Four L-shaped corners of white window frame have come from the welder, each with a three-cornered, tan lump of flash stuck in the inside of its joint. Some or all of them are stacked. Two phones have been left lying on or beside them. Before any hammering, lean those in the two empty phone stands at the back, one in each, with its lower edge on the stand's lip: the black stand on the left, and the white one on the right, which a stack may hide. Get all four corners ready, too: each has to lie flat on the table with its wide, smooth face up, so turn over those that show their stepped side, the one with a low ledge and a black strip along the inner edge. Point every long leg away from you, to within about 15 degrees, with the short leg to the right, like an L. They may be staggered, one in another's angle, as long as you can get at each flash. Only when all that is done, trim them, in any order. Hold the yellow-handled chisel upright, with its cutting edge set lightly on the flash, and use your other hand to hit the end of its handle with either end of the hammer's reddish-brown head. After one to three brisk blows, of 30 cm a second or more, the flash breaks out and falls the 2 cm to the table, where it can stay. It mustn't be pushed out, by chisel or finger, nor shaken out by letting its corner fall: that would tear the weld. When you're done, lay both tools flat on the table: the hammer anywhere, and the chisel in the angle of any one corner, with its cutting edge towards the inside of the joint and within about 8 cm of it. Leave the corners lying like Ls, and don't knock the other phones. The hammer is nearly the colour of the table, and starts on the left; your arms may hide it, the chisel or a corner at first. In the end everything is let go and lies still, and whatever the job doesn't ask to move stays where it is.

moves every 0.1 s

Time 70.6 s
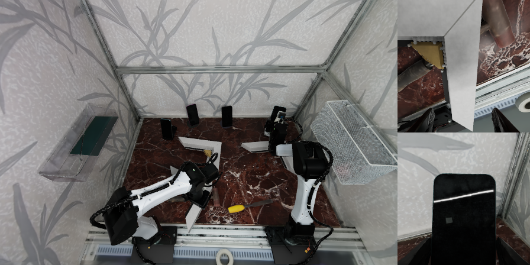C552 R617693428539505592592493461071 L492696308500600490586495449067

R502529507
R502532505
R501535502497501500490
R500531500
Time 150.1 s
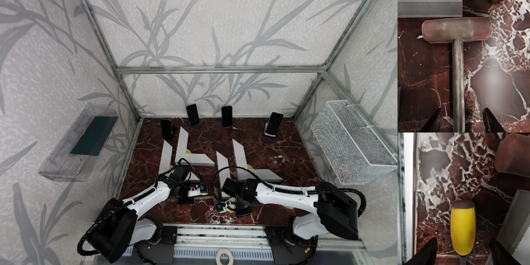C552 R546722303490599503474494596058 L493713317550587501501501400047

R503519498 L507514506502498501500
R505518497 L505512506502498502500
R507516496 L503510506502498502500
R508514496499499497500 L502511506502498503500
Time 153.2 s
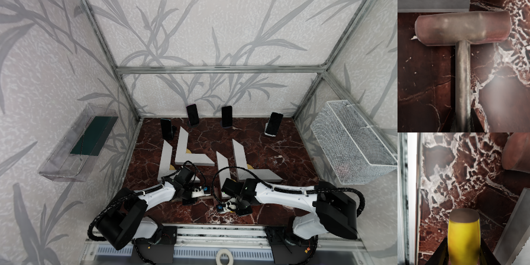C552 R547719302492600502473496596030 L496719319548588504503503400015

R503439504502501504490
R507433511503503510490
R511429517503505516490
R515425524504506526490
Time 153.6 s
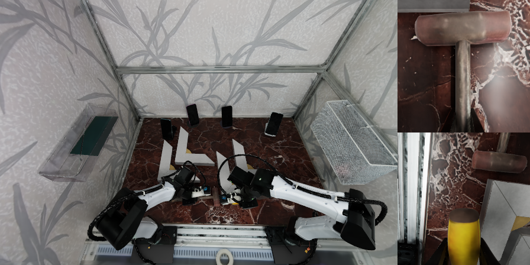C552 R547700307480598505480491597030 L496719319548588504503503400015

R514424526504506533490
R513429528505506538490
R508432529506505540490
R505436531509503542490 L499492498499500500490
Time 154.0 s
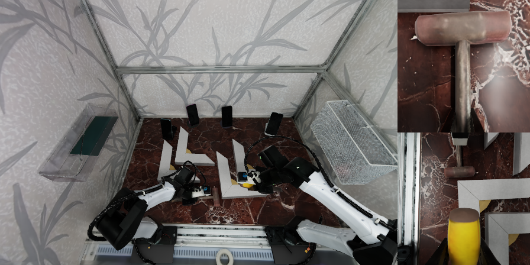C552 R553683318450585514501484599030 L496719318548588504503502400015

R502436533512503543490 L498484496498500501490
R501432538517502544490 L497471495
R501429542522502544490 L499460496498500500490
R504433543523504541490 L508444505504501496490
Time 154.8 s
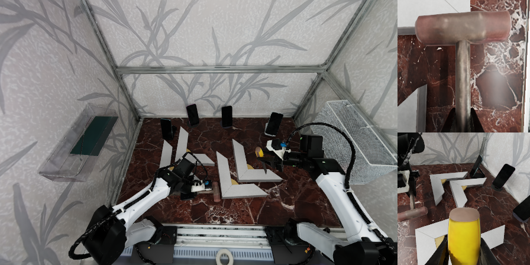C552 R559662344417533545540480589030 L497697320544589509501510400015

R502459515515501522490 L545411538537509483490
R502461511515500519490 L547405544541509481490
R502463509516499517490 L549399548545509479490
R502466507515499514490 L552390552549510476490
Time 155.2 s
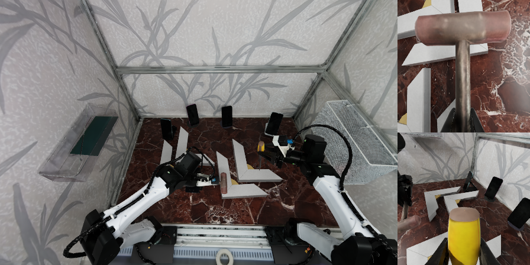C552 R560658350415517550548485587030 L505680326549583527491535407015

R503468506515499513490 L555381555553510474490
R503471505515500511490 L557373556555511472490
R504475506515500510490 L558367556556511471490
R504480506514501509490 L557363554556511470490
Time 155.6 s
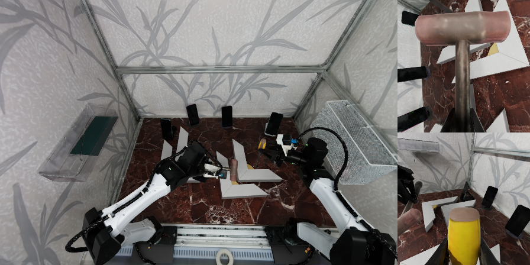C552 R560657352415505552551487585030 L516662336560566545484565425015

R504483506514501508490 L555357551557510470490
R504489504513501507490 L553350547558510468490
R504493503512502506490 L550343543559510467490
R503500502510502504490 L547338539559511465490
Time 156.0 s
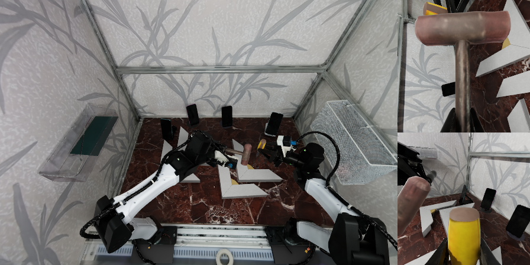C552 R561661354415499553553491585030 L529645348570545555482586453015

R503505500509501503490 L543334535559511465490
R503505500509502501490 L539331529558512464490
R502503500509502501490 L534329524558513463490
R502493500511502500490 L524341517555511464490
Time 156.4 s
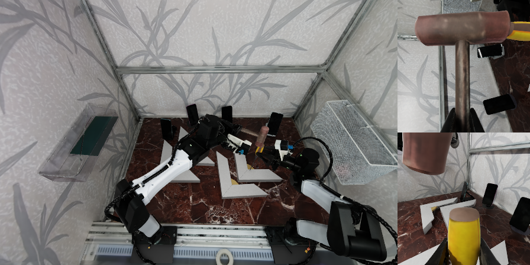C552 R561669354415498553553494585030 L544627360581520556487598484015

R502486500512502500490 L516355509552510466490
R502482500511501499490 L503387496543508470490
R502483500510501499490 L495411487535506473490
R502484500509502500490 L489424482529504474490
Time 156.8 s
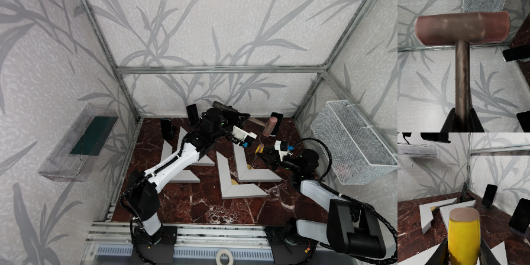C552 R561669354415497553553493585030 L550621365586504551494600503015

R502484500509502500490 L487432482525503475490
R502485500509502500490 L485425483524502475490
R502489500507501499490 L485414484524501475490
R501492500505501500490 L484406485524501474490
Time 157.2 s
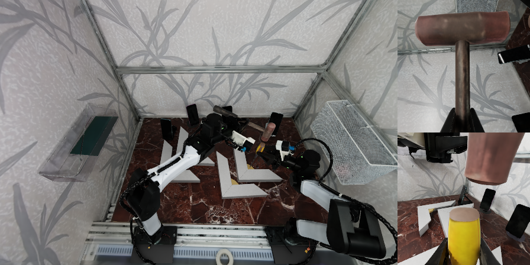C552 R561666355415494553553488584030 L550627364587504550493600504015

R501494500 L484405485524500474490
R500497500 L484407485523500474490
L484408485523500475490
L484411485522500475490
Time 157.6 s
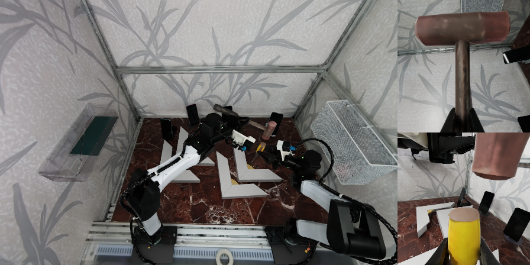C552 R561664355415493553553485583030 L550624364587500550496600507015

L484416485520500477490
L485422486519500479490
L488431487518500481490
L492445491515500484490
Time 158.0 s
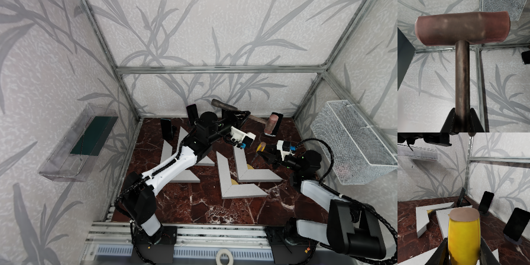C552 R561664355416493553553485583030 L547612361586487549506599515015

L495461495512500488490
L497475498509500491490
L498484500507499494490
L499489501505499496490
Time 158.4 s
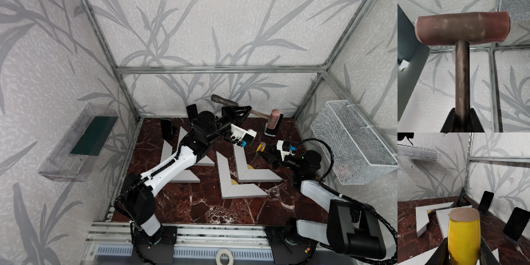C552 R561664355416493553554485583030 L546605359585477547514597521015

L500494502504499497490
L500498502
L501500503
L501502503
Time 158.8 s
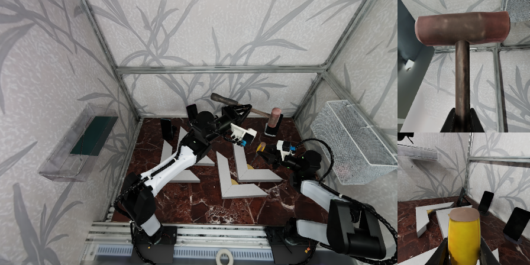C552 R561664355416493553554485583030 L546604359585474546516596524015

L501503503
L501504503
L501504503
L501504503
L501504503
L501504503
L501503503
L500502502
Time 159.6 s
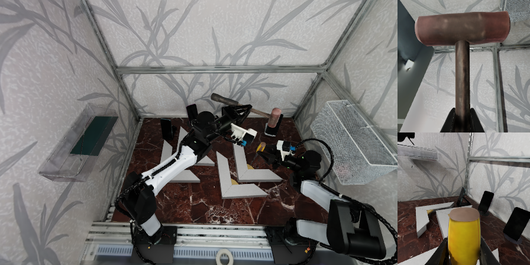C552 R561664355416493553554485583030 L546605360585475547515596524015

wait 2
L499498499
L500498499
L500498499
L500498499
L500498499
L500498499
L500498499
R501502501499500500490 L501499501
R502505503498501500490 L502499504
R502508506496501500490 L502499506
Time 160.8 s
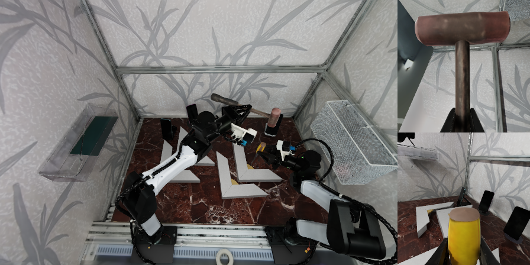C552 R561665355416493553554487583030 L547605360585475547515596524015

R503512509495501500490 L503499507
R503512510495501500490 L501496505
R503509509497501500490 L500490501
R503504508499500500490 L499486498
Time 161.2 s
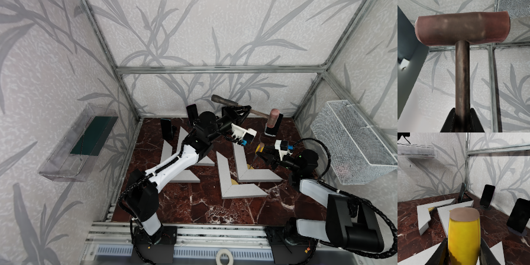C552 R561670356416496554554493584030 L547608363585477548513597522015

R502502508 L499485497502500498490
R502503508500500499490 L499486497
R502505509499500499490 L499488497
R502507509498500499490 L500494498
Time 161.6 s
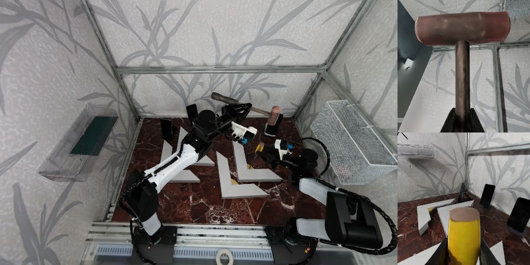C552 R561670357416496554554494584030 L547605362584474548515596524015

R503508510
R503510509497501499490 L504541502493500507490
R503511508 L506581506486500513490
R503510507 L511652512474500523490
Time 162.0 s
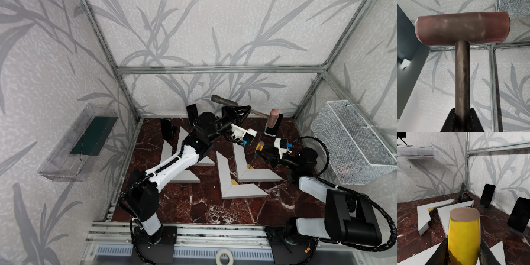C552 R561670358415496553553495584030 L548613363585480549511597520015

R503510507 L515708517464500532490
R503510507 L507596507483500515490
R503510507 L496465494505500496490
R500503500501500498490 L491439486510501496490
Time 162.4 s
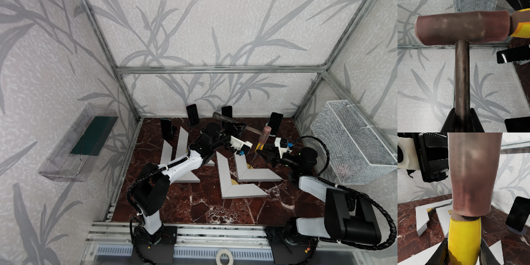C552 R562670359416496554554496584030 L550637367585497552500600505015

R499497494504500498490 L491446487509501496490
R499497493504500498490 L491460487507502496490
R499497494503500498490 L494479489503502498490
R500497496 L497489491
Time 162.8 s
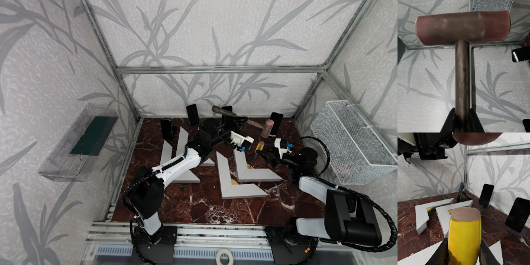C552 R562670358416497554554493584030 L549627366585491552504599511015

R500497496 L498491491
R500497497 L498491492
R500497497 L498490492
R500497497 L498491494
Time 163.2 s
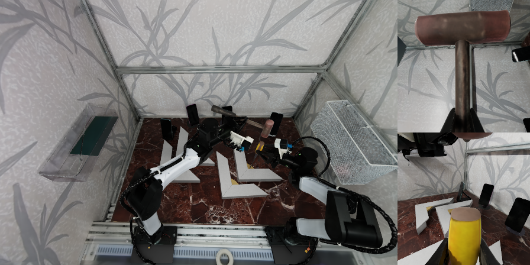C552 R562670358416497554554492584030 L548625365585490551504599512015

R500497498 L499495496
R500497498
R500497499 L501505501
R500497499 L501505502
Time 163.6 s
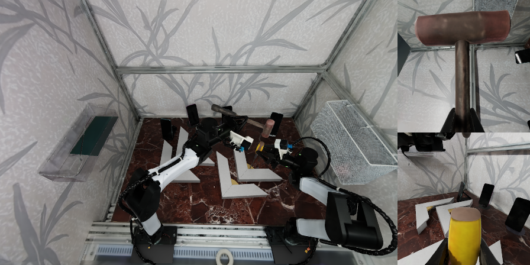C552 R562670358416497554554492584030 L548623364586489550505599513015

R500498500 L501505502
R500497500 L501505502
R500497500 L501505502
R500498500 L501505502
R500497500 L501505502
R500498500 L501505502
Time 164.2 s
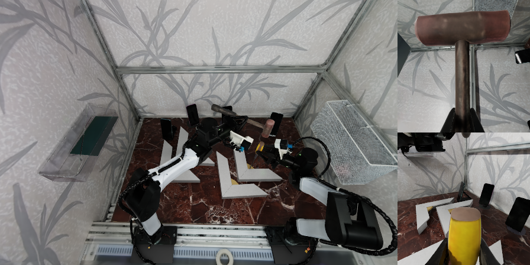C552 R562670358416497554554493584030 L548623364586489550505599513015

R500498500 L501505502
R500493500 L501505502
R500488500 L501505501
R500489502 L501505501
